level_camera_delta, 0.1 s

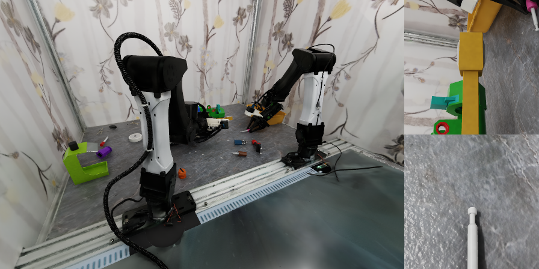R 270 415 816, -69 71 -11, -18 -2 98, 26. L 53 301 681, 60 15 79, 9 96 -25, 10. Camera 430, 0 48 88, 100 0 0

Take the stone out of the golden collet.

R508484499500500500499 L500500500500500500490
